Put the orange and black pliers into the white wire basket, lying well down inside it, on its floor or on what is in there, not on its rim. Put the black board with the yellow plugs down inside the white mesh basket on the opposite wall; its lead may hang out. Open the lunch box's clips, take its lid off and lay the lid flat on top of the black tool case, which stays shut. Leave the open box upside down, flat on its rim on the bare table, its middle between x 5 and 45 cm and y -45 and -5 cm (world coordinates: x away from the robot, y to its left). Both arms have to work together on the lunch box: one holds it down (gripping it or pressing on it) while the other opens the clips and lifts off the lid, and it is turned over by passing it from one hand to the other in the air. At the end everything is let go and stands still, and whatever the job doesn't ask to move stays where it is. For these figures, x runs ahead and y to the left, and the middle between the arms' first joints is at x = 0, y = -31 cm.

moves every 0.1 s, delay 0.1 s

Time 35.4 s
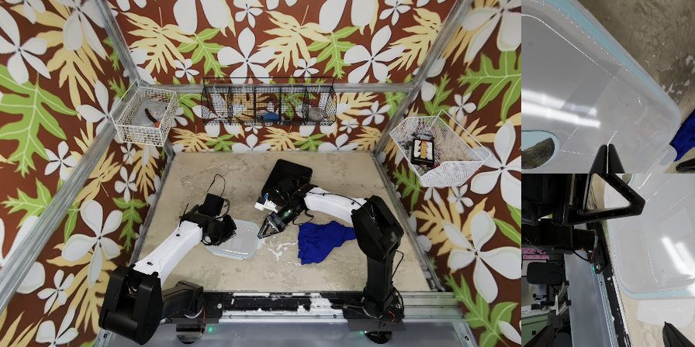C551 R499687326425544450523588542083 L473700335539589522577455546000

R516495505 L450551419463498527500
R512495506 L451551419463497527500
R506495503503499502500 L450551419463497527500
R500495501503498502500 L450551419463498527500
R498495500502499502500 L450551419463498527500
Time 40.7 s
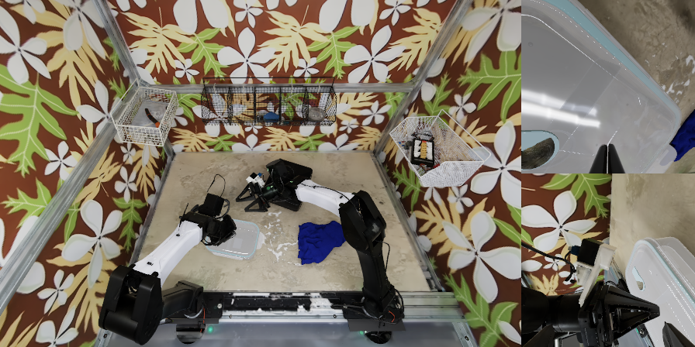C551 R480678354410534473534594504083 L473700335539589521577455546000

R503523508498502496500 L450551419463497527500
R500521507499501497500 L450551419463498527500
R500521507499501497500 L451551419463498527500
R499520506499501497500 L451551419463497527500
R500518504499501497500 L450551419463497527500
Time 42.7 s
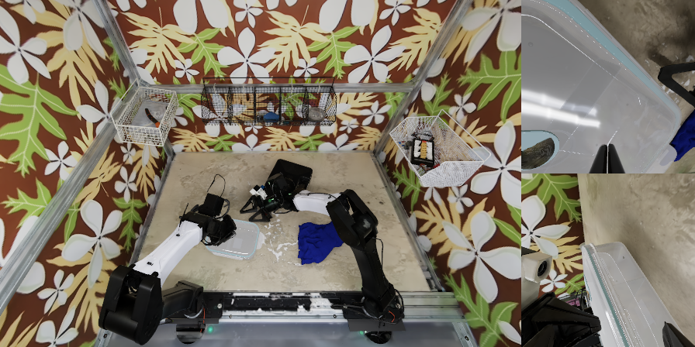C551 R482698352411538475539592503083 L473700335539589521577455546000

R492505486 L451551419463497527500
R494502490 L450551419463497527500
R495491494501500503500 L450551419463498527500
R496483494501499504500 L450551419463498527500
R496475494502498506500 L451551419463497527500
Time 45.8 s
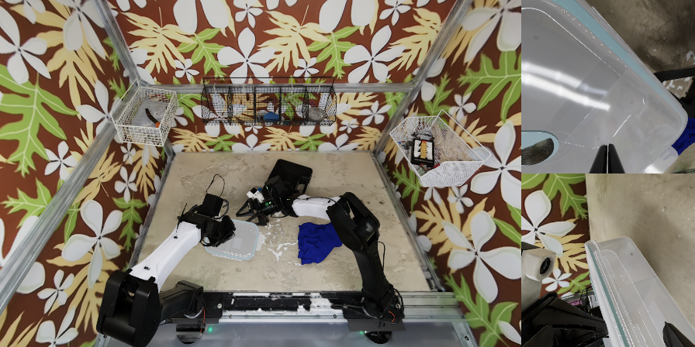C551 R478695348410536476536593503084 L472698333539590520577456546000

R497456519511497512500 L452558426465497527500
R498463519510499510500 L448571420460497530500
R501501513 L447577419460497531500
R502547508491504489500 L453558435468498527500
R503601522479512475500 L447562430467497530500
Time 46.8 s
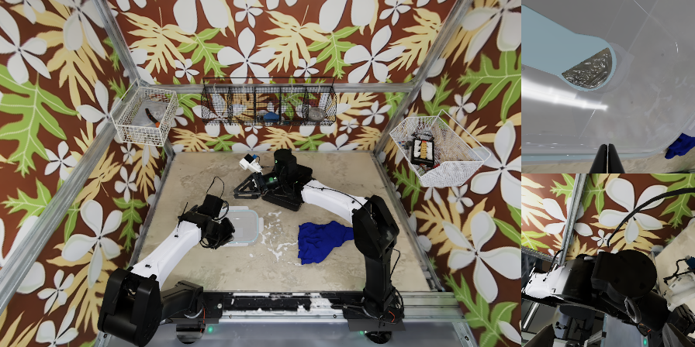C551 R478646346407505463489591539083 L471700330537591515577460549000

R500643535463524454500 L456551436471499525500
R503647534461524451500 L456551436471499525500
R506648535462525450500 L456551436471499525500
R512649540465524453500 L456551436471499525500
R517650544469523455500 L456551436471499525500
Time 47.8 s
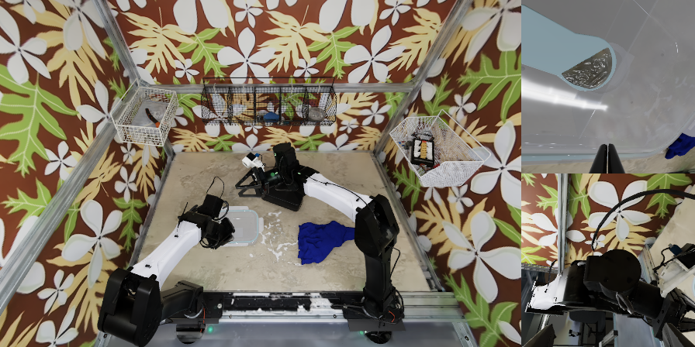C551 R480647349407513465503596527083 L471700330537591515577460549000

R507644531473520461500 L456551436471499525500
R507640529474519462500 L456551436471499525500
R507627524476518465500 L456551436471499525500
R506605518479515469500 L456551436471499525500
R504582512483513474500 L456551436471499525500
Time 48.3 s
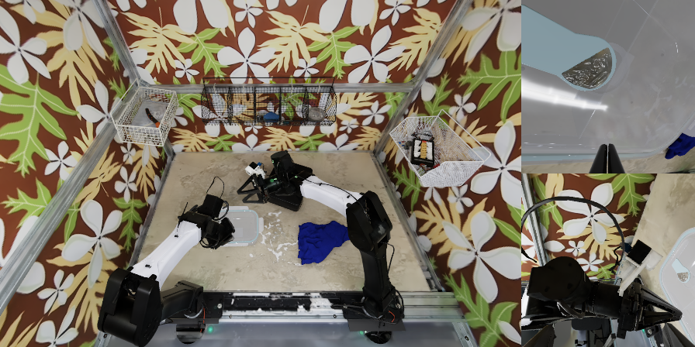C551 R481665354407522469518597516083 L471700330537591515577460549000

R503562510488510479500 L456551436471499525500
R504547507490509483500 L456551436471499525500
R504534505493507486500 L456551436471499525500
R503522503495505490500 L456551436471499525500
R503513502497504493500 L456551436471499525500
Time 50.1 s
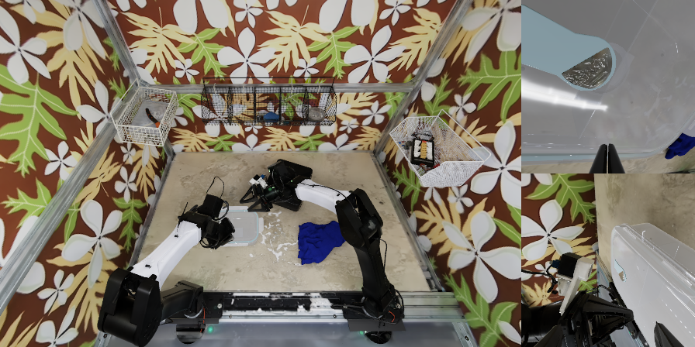C551 R482684356411538475539592501064 L471700330537591515577460549000

R499484501500500501486 L497492497498499501500
R500488500499503495484 L501485495499503497500
R502495498498505488490 L505477494503506492500
R502511492498512473484 L507470484510514478517
R499523485499517460489 L508467473516520465517
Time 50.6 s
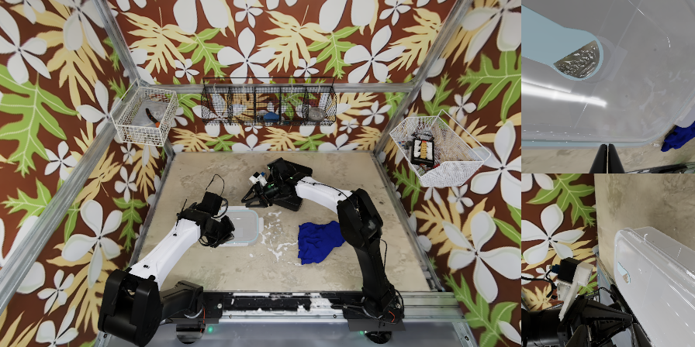C551 R482682358412543478544590500033 L472696330541590515577457547003

R494526475502519454479 L499476472527518463540
R493524470504519451484 L494488474534514464531
R491523471506518456482 L491510482538508469536
R490526473508518459490 L490524491540504472521
R489534478506514470500 L494531491525500477509
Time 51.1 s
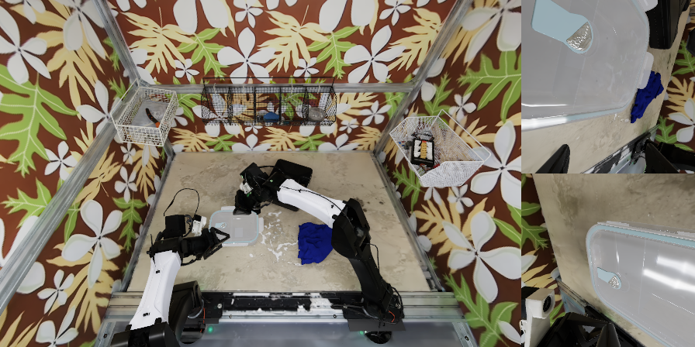C551 R471684347437577494578563497000 L465693324572558539553418523062

R487536483504509479500 L495528492512497481500
R496537493502507487500 L499511497509499488500
R500534502501506491500 L502501498509501494500
R506528507501506494500 L504495499510502498500
R505525506501504496500 L505496497507502498500
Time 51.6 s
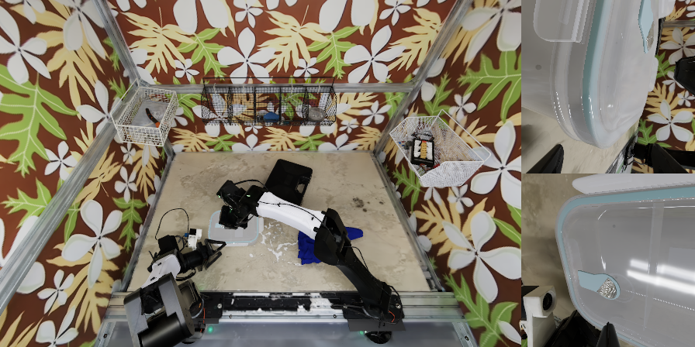C551 R463694339452588500588548496000 L462703322579541547536409519066

R509528503500504495500 L505498496504501497500
R511530502499503493500 L506499494502501497500
R519535499498504488500 L505499495501501497500
R525539497496504484500 L503499497
R540554491493504476500 L501500498
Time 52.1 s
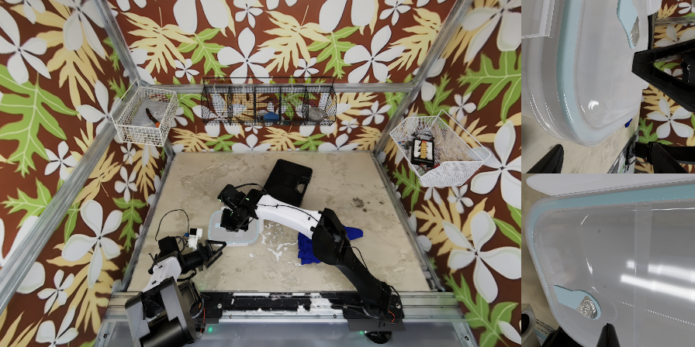C551 R464700339454589500589545495000 L463702322580537548535407514066

R556568486491504468500 L501501498
R571583480488504461500 L500501498
R587598475485505452500 L500501499
R595605471483505448500
R604613468482505444500
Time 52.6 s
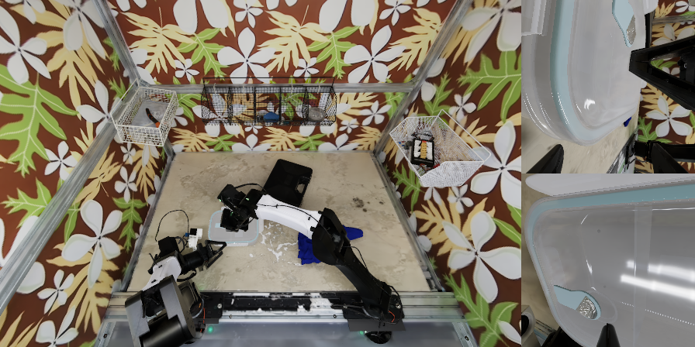C551 R464700339455589499589545495000 L463702321580536548535407512066

R603611469482505444500
R602609469483505445500
R602609469483504445500
R602609469483504445500
R602609469483504445500
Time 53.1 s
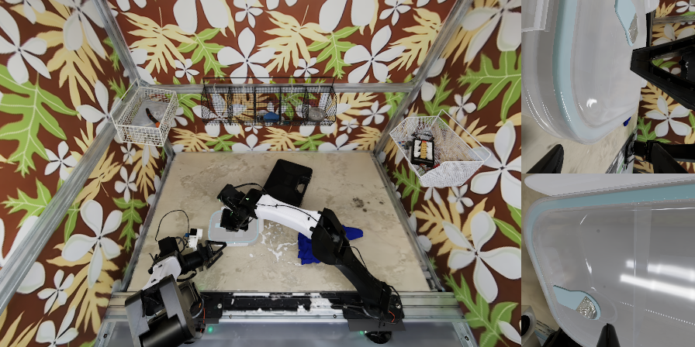C551 R464700339455589499589545494000 L463702321580536548534407513066

R602609469483505445500
R602609469483505445500
R602609469483505445500
R602609469483504445500 L501500505
R602609469483504445500 L501501510500502500500
R602609469483504445500 L502501516
R602609469483505445500 L502501521501503501500
R602609469483505445500 L500499522502502502500
R602609469483505445500 L498497522504501503500
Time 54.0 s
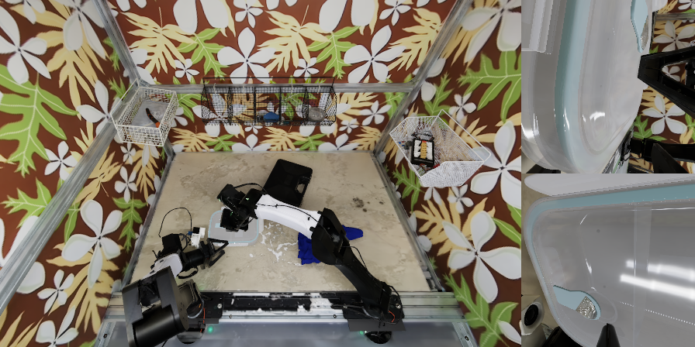C551 R464700339455589499589545494000 L465703323583536544532407516066

R602609469483504445500 L496490520506501502500
R602609469483504445500 L497484517508501501500
R602609469483504445500 L498476515511502499500
R602609469483505445500 L501470513513503497500
R602609469483505445500 L501470513513503497500
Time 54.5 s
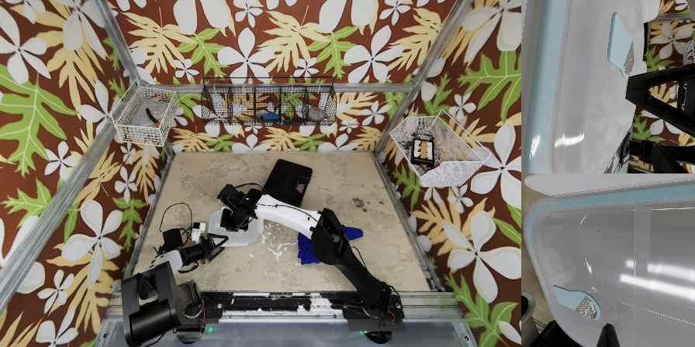C551 R464700339455589499589545494000 L465702327583534544531406514066

R602609469483505445500 L501472513513503498500
R602609469483504445500 L501472511513504497500
R602609469483504445500 L502472509513504496500
R602609469483504445500 L502473506512504495500
R602609469483505445500 L504473504511504494500
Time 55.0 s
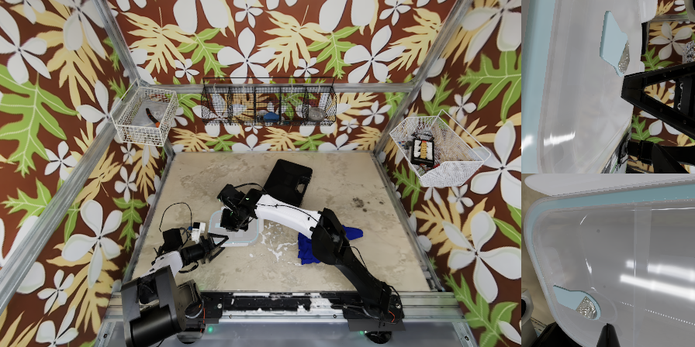C551 R464700339455589499589545494000 L465701327583535544531406515067

R602609469483505445500 L504472502511504494500
R602609469483505445500 L504471501511504494500
R602609469483504445500 L503470501510504495500
R602609469483504445500 L503468501510504496500
R602609469483504445500 L502465503509504499500
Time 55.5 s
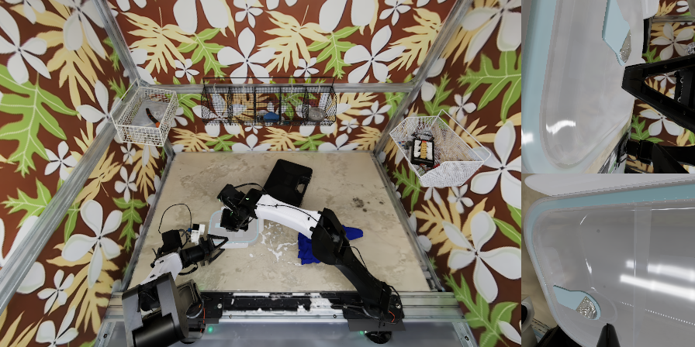C551 R464700339455589499589545494000 L465700325582536544531407518067

R602609469483505445500 L500463504508503501500
R602609469483505445500 L496463505508502502500
R602609468482505445500 L492466504509502503500
R602609468482504445500 L488475497507502501500
R602609468483504446500 L485481492506502500500
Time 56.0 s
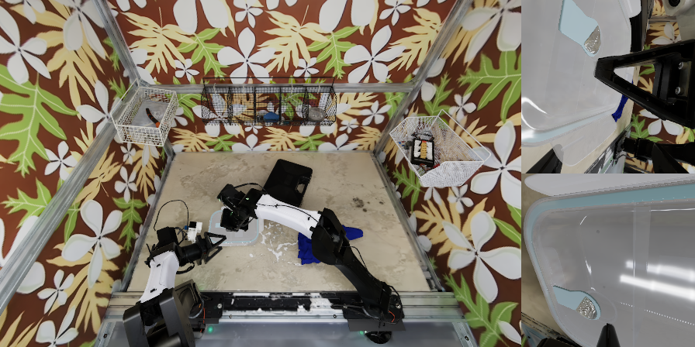C551 R464700339455589500589545494000 L463693324581539544535408518067

R602609468482504446500 L492485492505503499500
R602609468482505446500 L500490492504504499500
R602609468482505445500 L505492493505505500500
R602609468482505445500 L503493498504503501500
R602609468482504446500 L502494500503502500500
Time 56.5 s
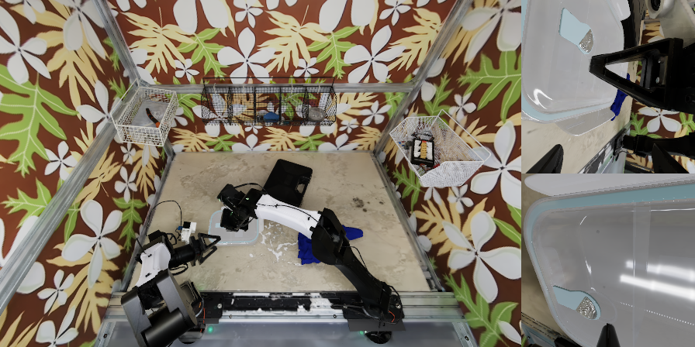C551 R464700339455589500589545494000 L459691322581537545534407515067

R602609468483504446500 L501494501
R602609468482504445500 L500494501
R602609468482505445500 L500496501
R602609468482505445500 L500498501
R602609468482504446500
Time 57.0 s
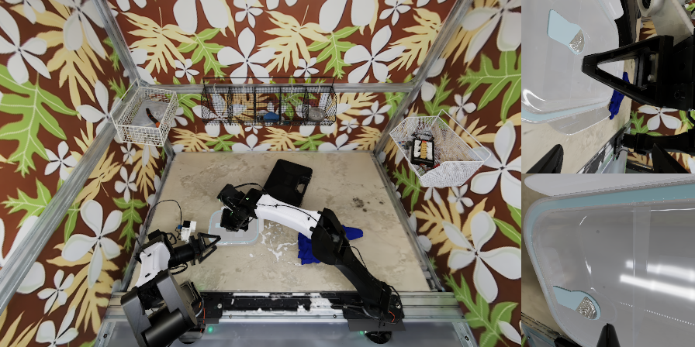C551 R464700339455589499589545494000 L459689322582536545534407512067

R602609468483504446500
R602609468482504446500
R602609468482505445500 L486505508492490502500
R602609468482505445500 L472511515484480503500
R602609468482505445500 L458515529484474503500
R602609468483504446500 L449519539486471503500
R602609468483504446500 L449521548489472499500
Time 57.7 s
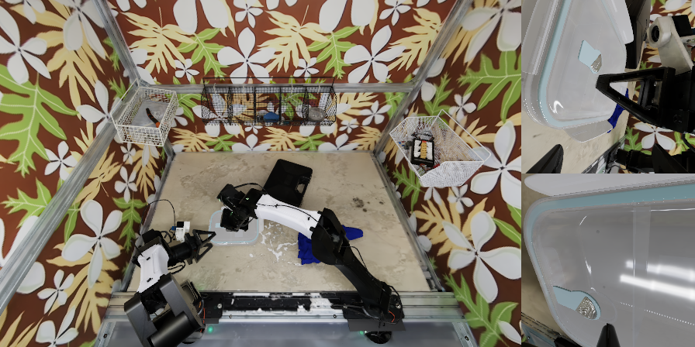C551 R464700339455589499589545494000 L453690327574541554530409527067

R602609468482504445500 L449522555492473496500
R602609468482505445500 L471530542490481493500
R602609468482505445500 L492538526488488491500
R602609468482505446500 L507530516491493495500
R602609468483504446500 L510519514495495499500
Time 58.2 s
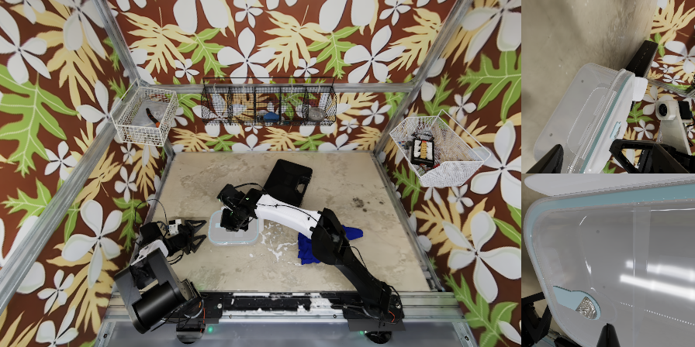C551 R464700339455589499589545494000 L444700340566542562512412546067

R602609468483504446500 L507509516499495503500
R602609468482504446500 L506506515500494503500
R601609468482505445500 L506500510501496501500
R601609468482505446500 L506494507503498499500
R601609468482504446500 L507483506506502497500
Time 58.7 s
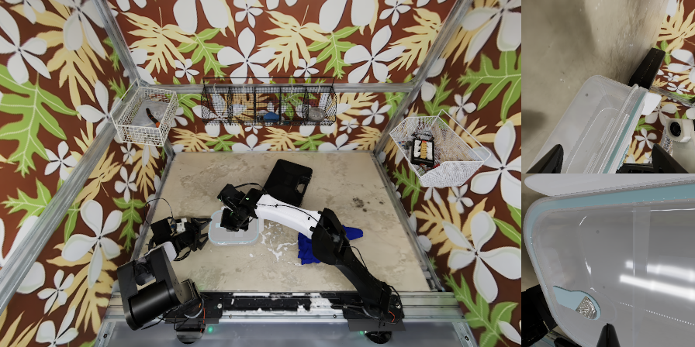C551 R465700339455590500589544494000 L447703344563545563513414549067

R601609468482504446500 L509475506510504496500
R601609468482504446500 L509471507511505495500
R601609468482504446500 L509467507513506495500
R601609468482504446500 L507467508514507495500
R601609468482504446500 L505467509514506496500
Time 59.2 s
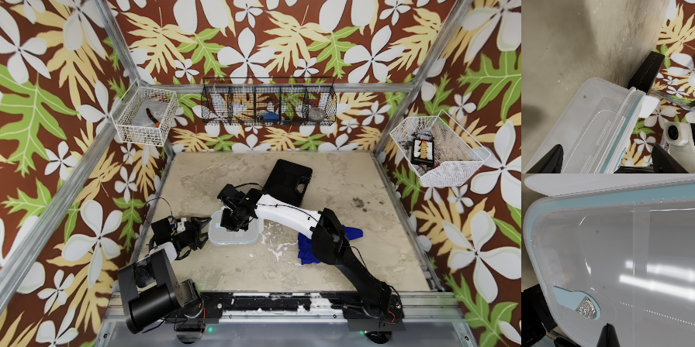C551 R465700339456590500589544494000 L447703345561546564512414550067

R600609468482504446500 L502466511515506497500
R601609468483504446500 L499466512516506498500
R600609468483504446500 L498465512516506498500
R601609468482504446500 L496464512515505498500
R601609468483504446500 L495463511514505498500
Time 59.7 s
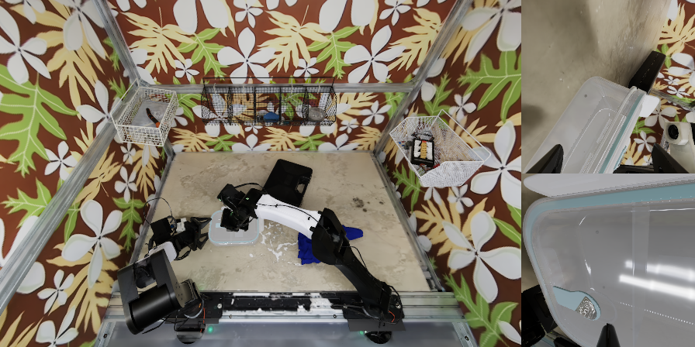C551 R465700339456590499590544494000 L446702344562547563512415551067

R600609468483504446500 L493461511512504498500
R600609468482504446500 L492459510509504499500
R600609468482504446500 L492456510507503499500
R600609468482504446500 L495458510507503499500
R599609466482504447500 L499467506506503499500
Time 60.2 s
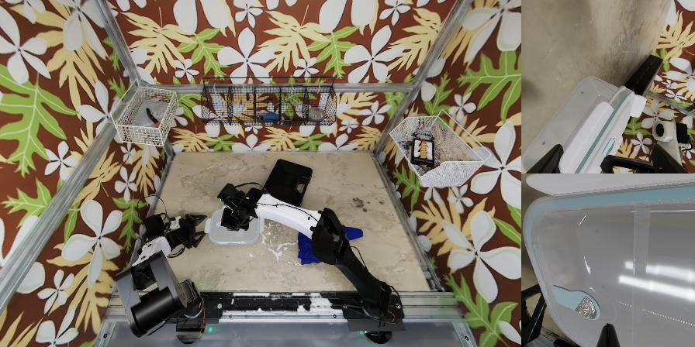C551 R465700340456590500590544494000 L443696345561548563511416553067

R599609465482504447500 L499483500503502499500
R599609465482504447500 L497493495
R599609465482504447500 L489497491
R599609465482504447500 L482499488
R599609465481504447500 L485500491
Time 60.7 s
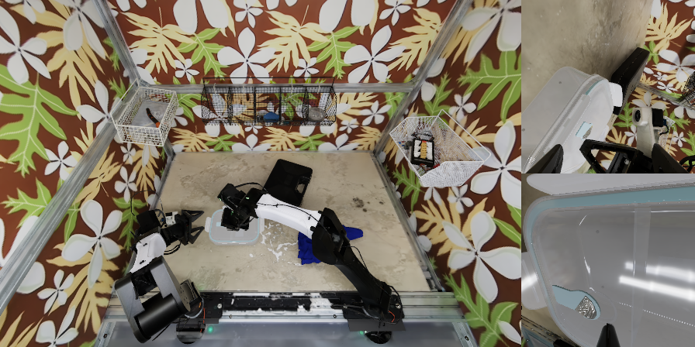C551 R465700340456590501590544494000 L441689345563544563510414550067

R599609465481504447500 L494503494
R599609465481504446500 L501503496
R599609465482504446500 L499503499
R599609465482504447500 L498502501
R599609465482504447500 L497502501
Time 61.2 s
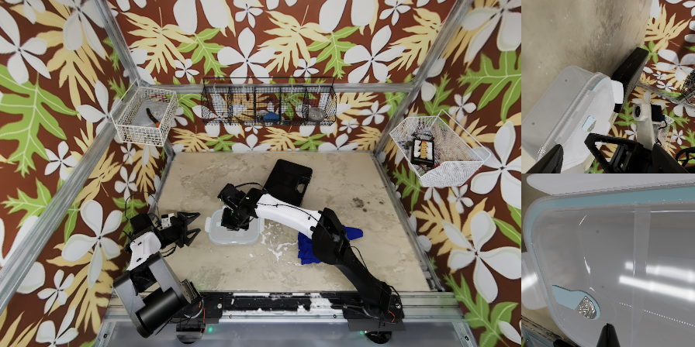C551 R465700340456590501590544494000 L439689342564544563511414550067

R599609465482504447500 L497502501
R599609465481504446500 L497502501
R599609465481504446500 L497501501
R599609465482504446500 L498500502
R599609465482504447500 L498500502
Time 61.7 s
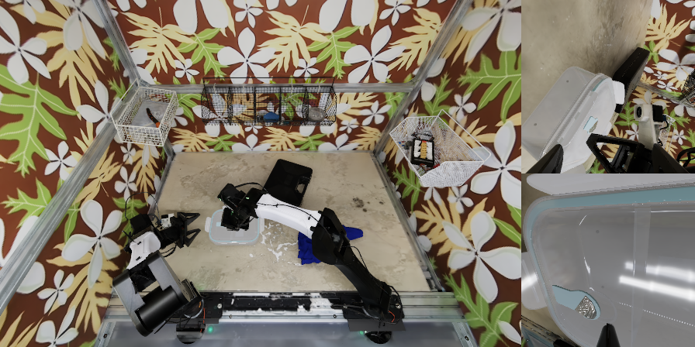C551 R465700340456590500590544494000 L439689342564544563511414550067

R599609465482504447500
R599609465482504447500
R599609465482504447500
R599609465481504446500
R599609465481504446500
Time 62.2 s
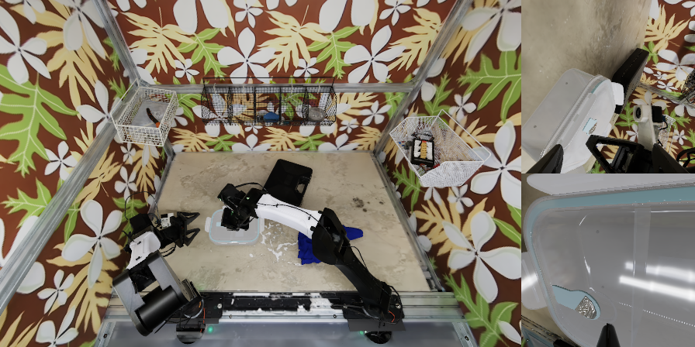C551 R465700340456590501590544494000 L438689343564544563512414549067

R585593470484503454500
R571577475487503461500
R546547484491502475500
R521517493496501489500
R513504495497501493500
R504489498499501498500 L500501499
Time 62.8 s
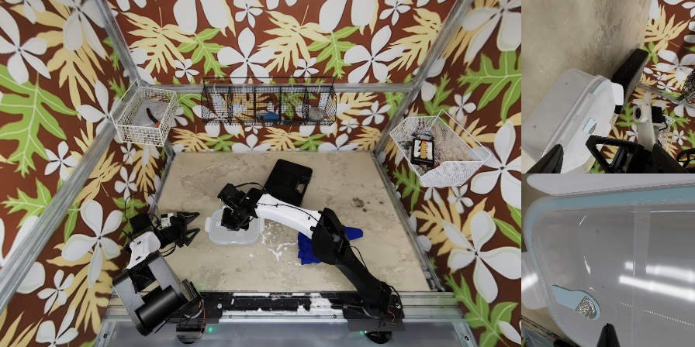C551 R465700340457590500590543494000 L438689343564544563511414549067

R503482501500500502500 L501503495502505511500
R502477505501499506500 L502505491504509521500
R511479505500498508500 L504503488507516532500
R519476507500498510500 L507499485510520539500
R525471506501498511514 L510497484510523541494
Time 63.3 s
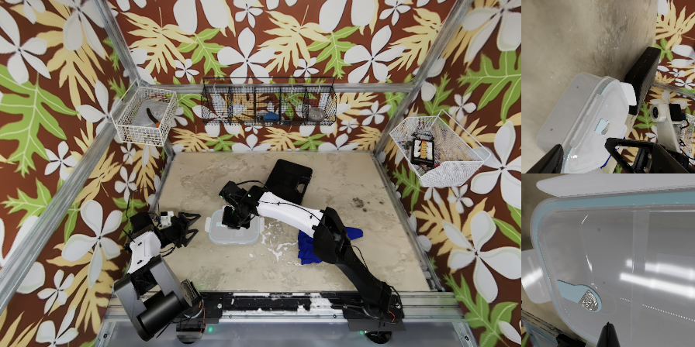C551 R467698340455589498589545493000 L438690342559553561532416543067

R523466506503499513508 L511498483510524542494
R521466504504498515509 L514499482508524541492
R520470502503498515500 L515500482508524540495
R520473503503498515510 L518501482508525539492
R521474505503498515508 L518501483508525539494
